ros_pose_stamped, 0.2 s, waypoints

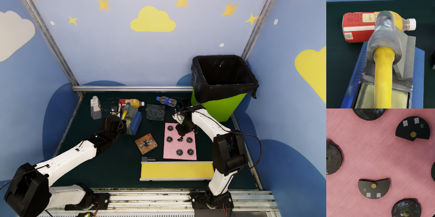R 340 -187 104, 16 8 -98, 58 -82 3, 51. L 365 171 179, 86 -4 -50, -5 -100 0, 46. Camera -121 -53 879, 64 -2 -77, -1 -100 1
right_pose: {position: {x: 0.3404, y: -0.1866, z: 0.1043}, orientation: {x: -0.949, y: -0.302, z: -0.088, w: 0.015}}
right_gripper: {position: 0.0506}
left_pose: {position: {x: 0.3647, y: 0.1707, z: 0.1788}, orientation: {x: 0.867, y: -0.023, z: 0.497, w: 0.011}}
left_gripper: {position: 0.0455}

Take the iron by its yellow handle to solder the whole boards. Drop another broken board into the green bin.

right_pose: {position: {x: 0.3332, y: -0.1844, z: 0.0797}, orientation: {x: -0.947, y: -0.316, z: -0.056, w: 0.020}}
right_gripper: {position: 0.0517}
left_pose: {position: {x: 0.3724, y: 0.1701, z: 0.1718}, orientation: {x: 0.868, y: -0.029, z: 0.495, w: 0.013}}
left_gripper: {position: 0.0446}
